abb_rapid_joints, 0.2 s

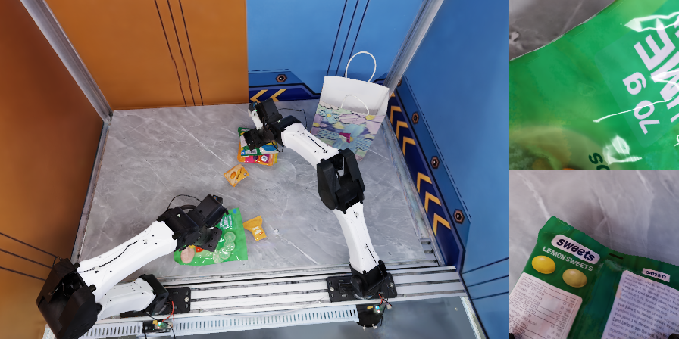R joints 27 136 114 -34 0 1, 533 -36 79, 51 25 -82, 44 -90 0, 91. L joints -48 69 44 -52 -5 -21, 163 144 82, 22 -11 -97, -44 -90 0, 19. Camera -125 19 954, 51 -3 -86, -7 -100 -1
T_ROB_R: MoveAbsJ [27.0,135.6,114.5,-34.2,0.1,1.0], vmax, fine, tool0;
T_ROB_R: g_MoveTo 90.6;
T_ROB_L: MoveAbsJ [-47.8,69.1,44.3,-51.9,-4.7,-20.8], vmax, fine, tool0;
T_ROB_L: g_MoveTo 19.5;

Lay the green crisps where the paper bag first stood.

T_ROB_R: MoveAbsJ [27.0,135.9,114.6,-34.9,-0.1,0.8], vmax, fine, tool0;
T_ROB_R: g_MoveTo 91.8;
T_ROB_L: MoveAbsJ [-47.7,68.4,45.8,-52.8,-4.9,-20.7], vmax, fine, tool0;
T_ROB_L: g_MoveTo 17.3;
